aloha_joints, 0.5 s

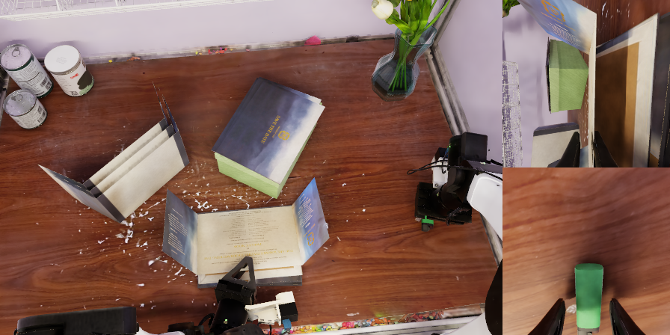R joints -12 99 57 -39 0 -1, 315 -369 21, 14 -3 -99, -19 -98 0, 45. L joints -81 103 24 44 -62 52, 189 18 58, 92 -26 -29, -31 -3 -95, 14. Camera 9 -6 874, 43 2 -90, 1 -100 -2
[-1.419, 1.801, 0.411, 0.773, -1.081, 0.912, 0.15, -0.205, 1.734, 1.001, -0.688, -0.005, -0.019, 0.48]

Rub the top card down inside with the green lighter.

[-1.419, 1.819, 0.412, 0.788, -1.082, 0.912, 0.84, -0.205, 1.734, 1.001, -0.688, -0.005, -0.019, 0.00]
